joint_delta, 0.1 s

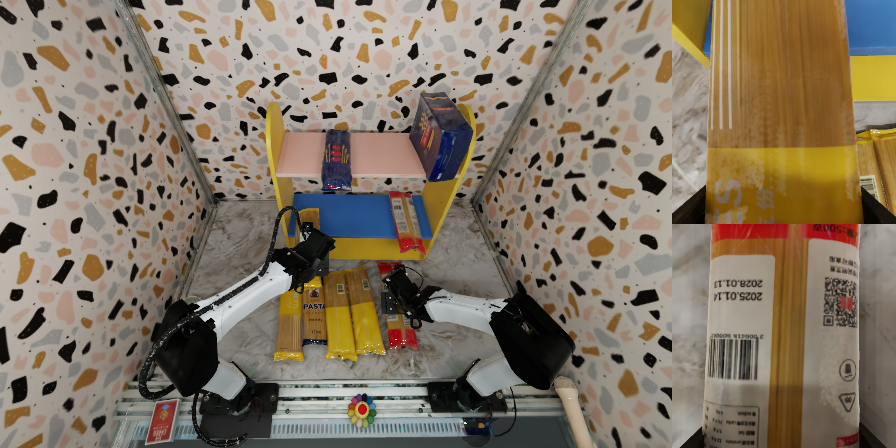R joints 37 88 38 -17 16 33, 272 -155 14, 47 1 -88, 2 -100 0, 77. L joints -38 86 67 -40 -26 -30, 336 135 163, 64 6 -77, 2 -100 -7, 80. Camera -126 59 880, 65 -2 -76, -1 -100 1

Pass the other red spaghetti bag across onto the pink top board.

R500511500488497495460 L543566565544549558460
